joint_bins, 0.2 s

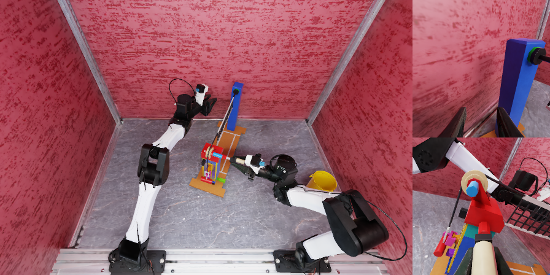R joints 20 85 30 57 -47 -20, 311 -60 220, 38 92 0, 86 -35 37, 18. L joints -16 147 128 20 30 -1, 662 27 246, 70 -72 1, -72 -70 1, 35. Camera -127 61 893, 64 -1 -77, 0 -100 1

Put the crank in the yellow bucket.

128 129 128 128 127 128 0 128 128 128 128 128 128 102
